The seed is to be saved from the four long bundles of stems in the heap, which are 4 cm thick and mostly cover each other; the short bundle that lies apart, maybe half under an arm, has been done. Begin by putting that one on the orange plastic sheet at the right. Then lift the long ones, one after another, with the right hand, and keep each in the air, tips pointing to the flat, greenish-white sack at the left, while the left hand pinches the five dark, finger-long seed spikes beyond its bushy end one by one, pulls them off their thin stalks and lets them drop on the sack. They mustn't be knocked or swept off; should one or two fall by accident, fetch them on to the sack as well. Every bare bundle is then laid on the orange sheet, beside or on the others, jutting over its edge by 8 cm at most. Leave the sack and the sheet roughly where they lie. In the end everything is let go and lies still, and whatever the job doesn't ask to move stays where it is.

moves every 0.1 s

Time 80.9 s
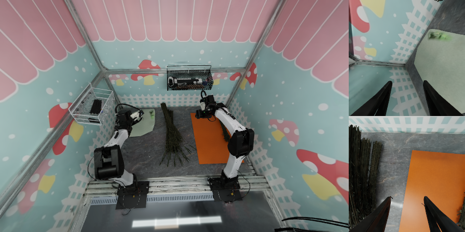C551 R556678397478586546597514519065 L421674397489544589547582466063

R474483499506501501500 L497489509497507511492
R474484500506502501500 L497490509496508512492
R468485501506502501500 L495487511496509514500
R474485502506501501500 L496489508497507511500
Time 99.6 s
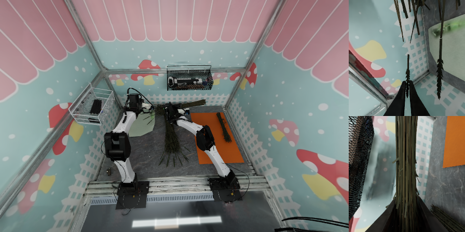C551 R520674423549518585516594470038 L434661420492549587476584451007

R503501501 L471498487485492492494
R507500502502503501490 L482509486480494489494
R508499502502504500490 L487525483476495487494
R508500501502504500490 L488534480474495488494
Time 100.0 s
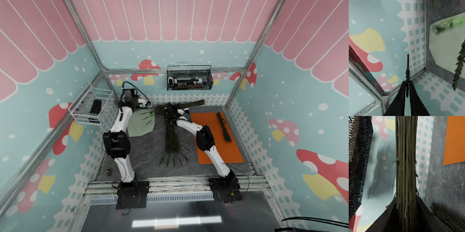C551 R519674423548519586515595471038 L430656421492554583485582445007

R506500500501503499490 L488534478475496489495
R506500500501503499490 L489528478478496490495
R506501500 L490523479479496490495
R505502500 L490520479480496490495
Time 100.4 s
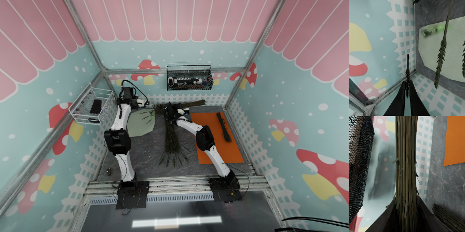C551 R519673423549517585514595473038 L428662420495569573496572431007

R503503500 L491518480482497491495
R501503500 L493518479485498494495
R500504499 L494516480487499496495
R499503500 L495512482490499498495
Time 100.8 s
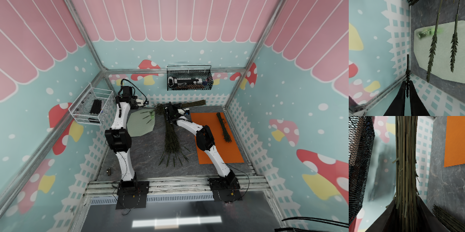C551 R520673423550517585514595473038 L427664418498574567501567426007

R499503499 L495509485492500498495
R499503499 L494508486493500499495
R499502499 L494508487493500499495
R499502499 L494507488493499499495
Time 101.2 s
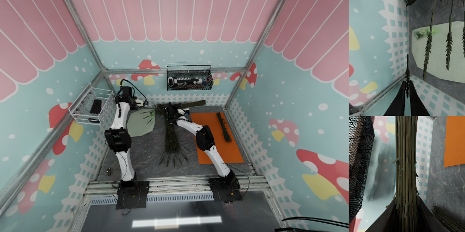C551 R520673423550517585514595472038 L426666417498576565502565424007

L496504490495500500495
L499503494497500500495
L501503496
L501502498
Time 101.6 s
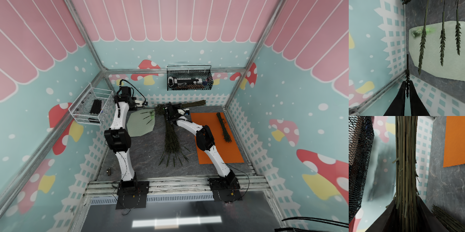C551 R520674423550517585514595472038 L426666415498578562503562422007

hold
hold
hold
L501501500500501500533
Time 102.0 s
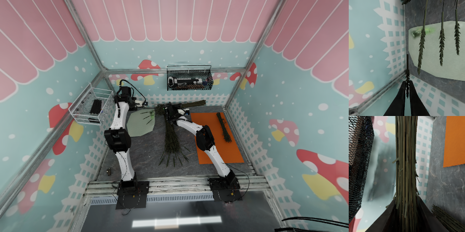C551 R520674423550517585514595472038 L426667415498578562503562422007

L501501500500501500533
L510511498499500500523
L518522496498500500500
L530518498
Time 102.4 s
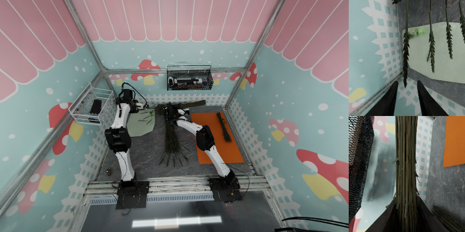C551 R520674423550517585514595472038 L428676412500583556502556417038

L541499503503499500500
L530480508508498501500
L521478507508497500495
L512480504507495501495
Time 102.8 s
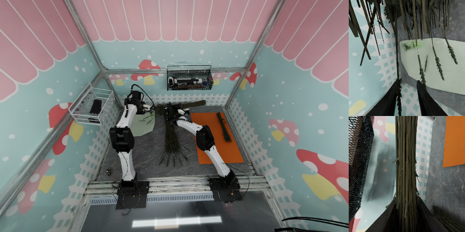C551 R520674423550517585515595472038 L439678413501583556500556417036

L506481503506495501487
L504481502505495501489
L503482501505496500471
L501482501505497500476
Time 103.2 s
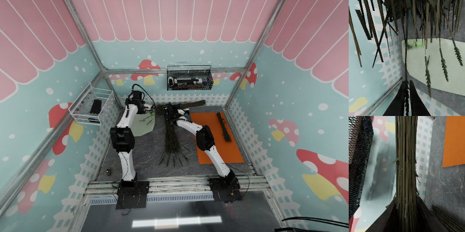C551 R520674423550518585516594471038 L440677415499581558502558419006

R501498501 L502484499503498500493
R500497501 L502485498503498500500
R500497501 L502485498503498500500
R500497500 L502485498503498500500
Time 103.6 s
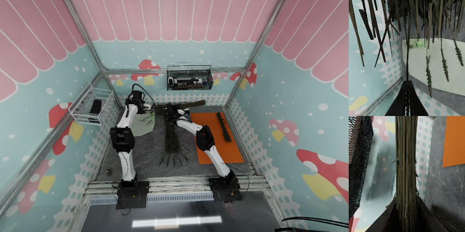C551 R520674423550518585515595471038 L440677415498581559502559419005

R501498500 L490485495
R501498500 L478486492
R502499500 L468490490
R504500500498501497490 L463495488500501498497
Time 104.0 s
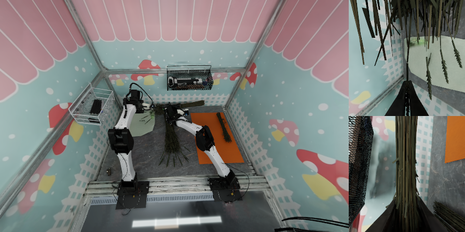C551 R517673422547517586511596475038 L437673413500580560503560420005

R508501500497502496490 L467498491
R512502502497503496490 L468505491501497496497
R514502503497503496490 L469511491502495494497
R503500501 L480516493502497491497
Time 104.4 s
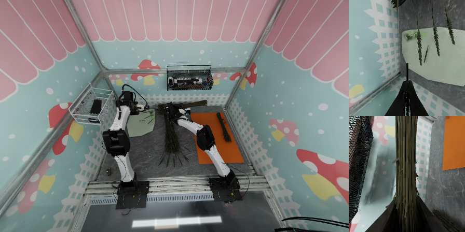C551 R524674424553518583515594470038 L428674408500581559508559420005

R489498497501497501490 L491516500503499490497
R483498494502496502490 L495514504504499490497
R485498495502496502490 L495512503504499491497
R491498499502498503490 L494509503504499492497
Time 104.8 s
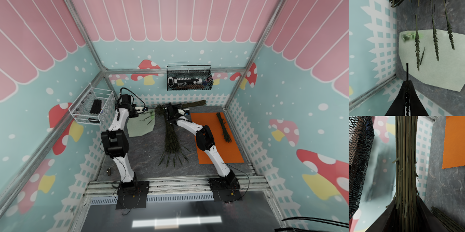C551 R520674422551517584516594471037 L427679407506580559515558420005

R499498502 L494507503504499492497
R502498503 L494507503504499493497
R501498503 L494508502504498493497
R501498503 L495507502503499495497
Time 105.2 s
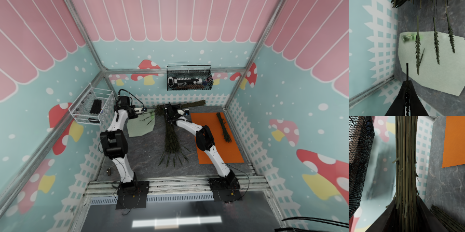C551 R520674422551517585516594471037 L426681406509579560519558421005

R501498503 L495504504503499496497
R501498502 L495501505503500497497
R500499502 L495502504503500498497
L495503503
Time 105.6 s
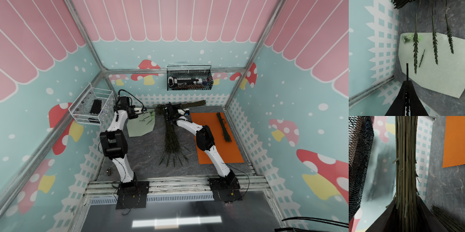C551 R520674423551517584515595472038 L426681406510578562521559422005

L494503503
L495503502
L497502502
L500502501
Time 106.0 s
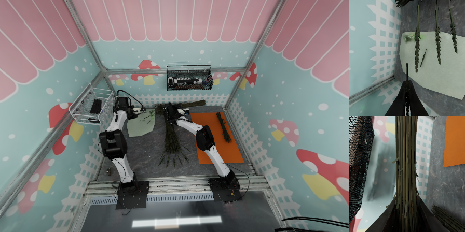C551 R520674423550517585514595472038 L425681407511577563522560423005

L501502501
L501502500
L501502500
L500503500
L500502500
L500502500
L500502500
L500502500
L500502500
L501502500499500500536
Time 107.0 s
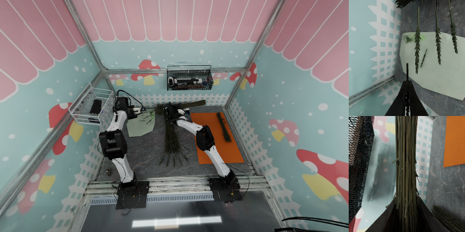C551 R520674423550517585514595472038 L425681407511577563522560423004

L501502500499500500536
L513508501500500500523
L525513502500500501500
L536511504
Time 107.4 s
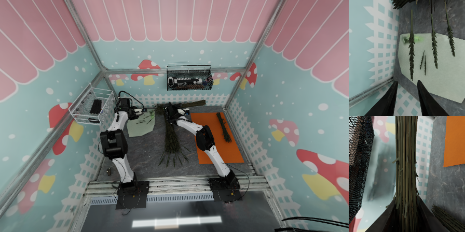C551 R520674423550517585514595472038 L429684407512578562521559422039

L544501508
L531492510503498501500
L519491509503496501494
L512490509503495501494
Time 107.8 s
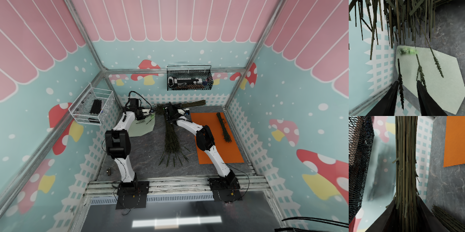C551 R520674423550517585514595472038 L441685407513578561518558421035

L506490509503495501487
L504490508503496501490
L502493507502497500472
L499495506502497501476
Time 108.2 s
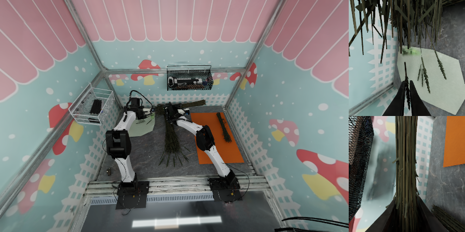C551 R520674423550518585515595472038 L442684408512577562519560422008

L500496505502497500492
L501499503500499500495
L501499503500499501495
L501499503500499501495
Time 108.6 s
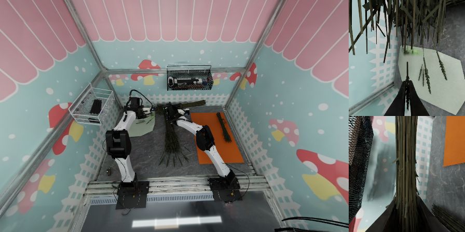C551 R520674423550518585513595473037 L442682409511577563521561423006

L487501498
L473503493
L463504489
L454506485500499499495
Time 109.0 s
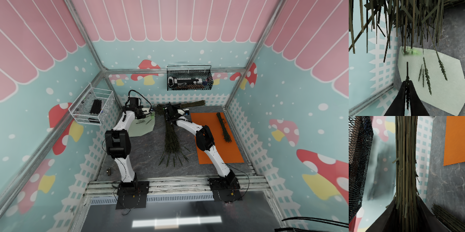C551 R519674423549518585514595472037 L441684408515577562521559422006

R502499499 L458504486
R507496501 L460507486502494498495
R510495503 L463510488503491496495
R505495501 L479511488504493493495
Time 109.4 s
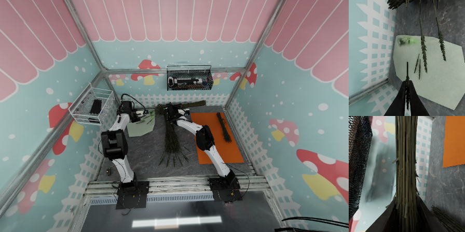C551 R522675424551517584514595472037 L429690404513578561527556422006

R497495497 L494504492505496491495
R493495495 L500496496507497490495
R492495495 L501492497508498491495
R494495496 L499492497507497491495
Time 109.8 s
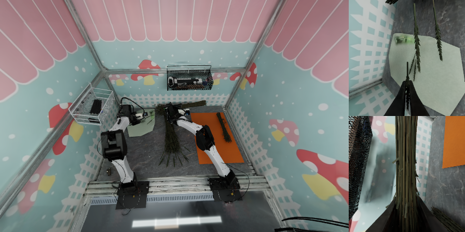C551 R521675423551518584515595471037 L429695403516577562534555424006

R498495498 L498493496506497492495
R501495500 L498493496506497492495
R503495501 L498494495505498492495
R502495501 L498492495505499493495
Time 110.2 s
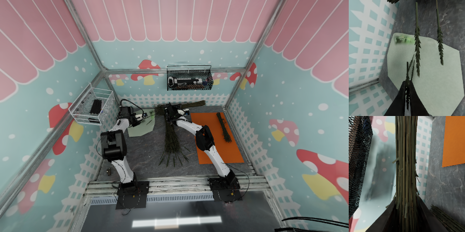C551 R520675423551518584515595471037 L429697402518575564540554426006

R502495501 L498489497505499495495
R502495500 L499488497505500496495
R501495500 L499488497504500497495
R501496500 L499488496504500498495
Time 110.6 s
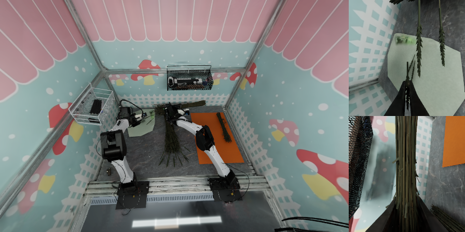C551 R520675423550517585515595472037 L429697402519574565541554427006

R500497500 L499489496504500498495
L499490497503500498495
L499493499
hold
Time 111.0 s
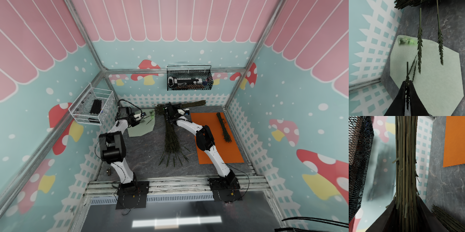C551 R520674423550517585514595472037 L428694401520571567542555428006

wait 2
L500502499
L500502499
L500502499
hold
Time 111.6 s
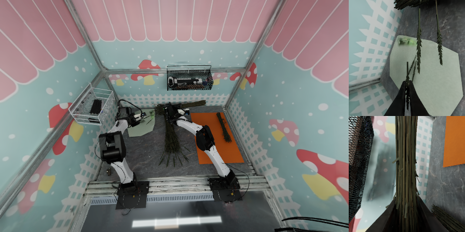C551 R520674423550517585514595472037 L429694401520571567543555428006

hold
hold
L500501500500500500534
L500501500500500500534
L514506501501500501523
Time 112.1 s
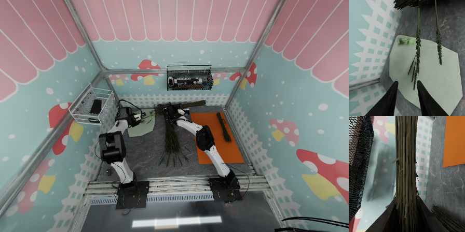C551 R520674423550517585514595472037 L429695401520571567543555428038

L527512502
L526511502
L532498508
L530484515503499502500
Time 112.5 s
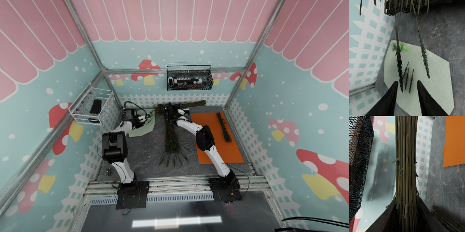C551 R520674423550517585514595472037 L438699400522572566542554427038

L522483514503498502500
L519480515503498502495
L514484512501497502495
L509489509500497502487
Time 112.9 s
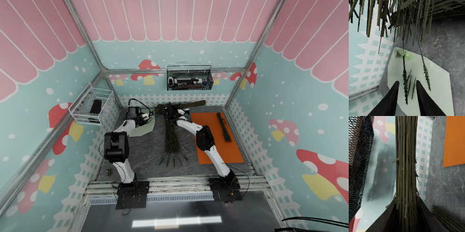C551 R520674423550517585514595472037 L444694404522570568541556429032

L506494506500498502489
L502499503499498502471
L500501503498498502477
L500501503499499501493
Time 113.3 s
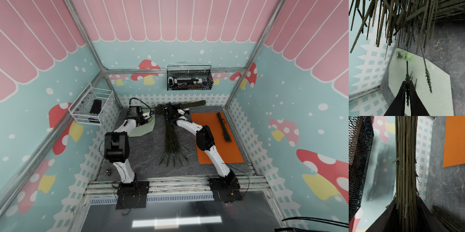C551 R520674423550517585514595472037 L445692404521570568542556429006

L501501502499499502495
L501501502499500502495
L501501502499500502495
L489504498
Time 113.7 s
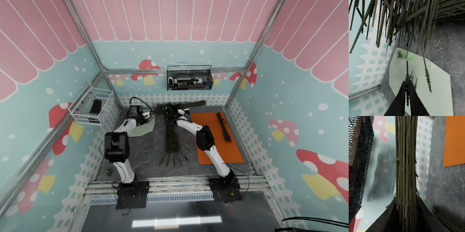C551 R520674423550517585514595472037 L445692404520571568542557429006

L479507494
L474510491
L470511491
R502501500 L468511491
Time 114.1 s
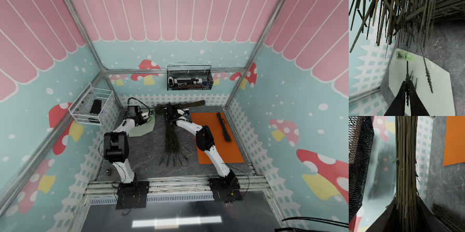C551 R519674422549517585514595472037 L444692404525569568540556428006

R504501501 L466511492499497502495
R505501502 L464511493499495503495
R504501502 L466510494499495503495
L481508495
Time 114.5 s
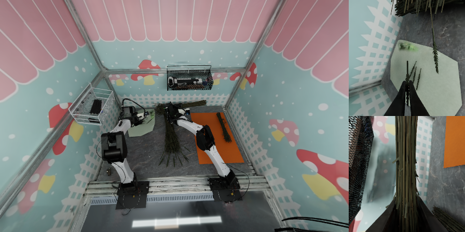C551 R521674424551517584514595472037 L434693403519570569543557430006

R496501498 L489508495
R496501498 L490509495
R496501498 L490509495
R496501498 L491509495
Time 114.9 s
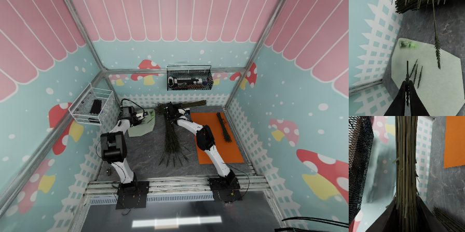C551 R521674424551517584514595472037 L432693403518570569542558430006

R497501498 L494509495
R498501499 L498509495
L499509496
L499509496
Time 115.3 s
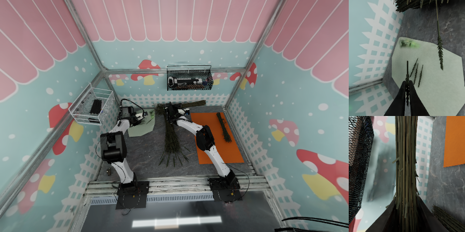C551 R520674423550517585514595472037 L431693403518570569542558430006

L499509496
L499509496
L499507497
L500503499
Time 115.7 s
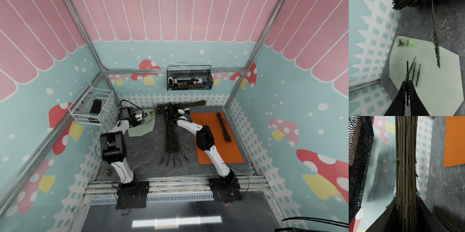C551 R520674423550517585514595472037 L430695402519571567542556429006

hold
L500498501
hold
hold
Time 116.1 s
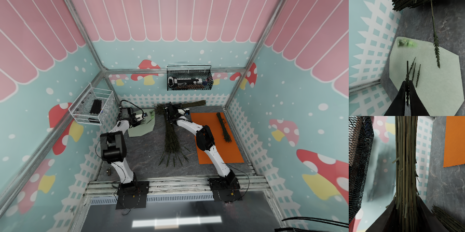C551 R520674423551517585514595472037 L431695402520571568541556429006

hold
L500500500500500500540
L501500500500500500540
L509512496501498495540
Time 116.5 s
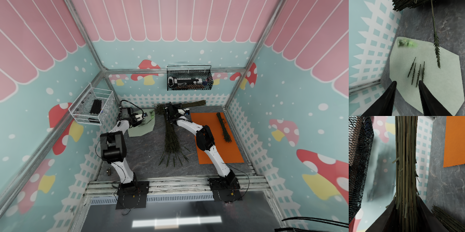C551 R520674423551517585514595472037 L431696402520570568542557429048

L517524492501496491518
L521529489501494488511
L525524492503493486500
L528517498507493485500
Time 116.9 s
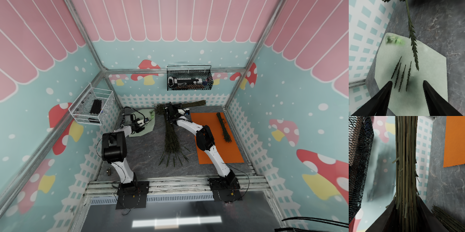C551 R520674423551517585514595472037 L435709395523571566551549429062

L527514500508493485500
L534490512507495489484
L541467525506496493484
L537458528506497496479
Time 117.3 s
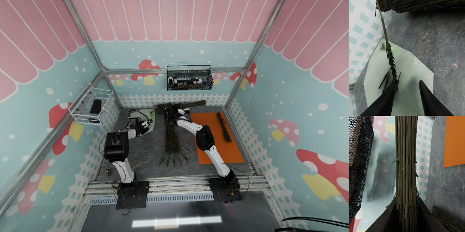C551 R520674423551517585514595472037 L447710396529566569557547432044

L525460525505496498487
L508477512501495499483
L499488505498494500489
L498491503499495500471
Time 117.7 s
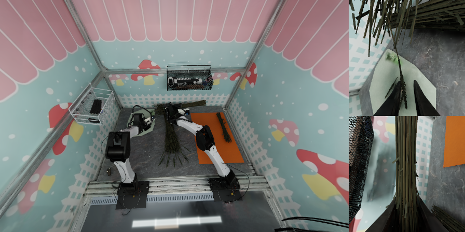C551 R520674423551517584515595472037 L451705400529564571558547434016

L498489504500496500477
L499489504501497500493
L503489503
L503490502
